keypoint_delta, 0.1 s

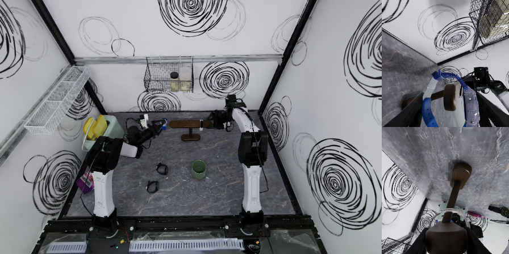R 98 734 648, -71 67 21, 2 31 -95, 47. L -168 730 644, 74 -6 67, 20 -93 -31, 64. Camera 882, 0 76 65, 100 0 0

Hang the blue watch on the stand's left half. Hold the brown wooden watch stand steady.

R500500500500502493499497506 L508503500497504505497496502
